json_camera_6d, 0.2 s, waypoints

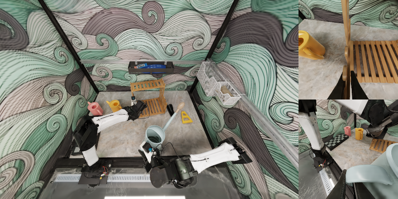R -43 283 502, -72 -20 66, 66 -48 57, 12. L -126 76 801, -18 -15 97, 98 -16 15, 14. Camera 795, 0 -65 -76
{"right": {"position": [-0.043, 0.283, 0.502], "rotation": [-0.202, -0.851, -0.484, 0.660, -0.484, 0.574], "gripper": 0.012}, "left": {"position": [-0.126, 0.076, 0.801], "rotation": [-0.127, -0.976, -0.179, 0.976, -0.155, 0.153], "gripper": 0.014}}

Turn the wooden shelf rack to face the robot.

{"right": {"position": [-0.043, 0.283, 0.502], "rotation": [-0.203, -0.851, -0.484, 0.660, -0.484, 0.574], "gripper": 0.000}, "left": {"position": [-0.128, 0.079, 0.804], "rotation": [-0.126, -0.978, -0.166, 0.978, -0.150, 0.142], "gripper": 0.000}}
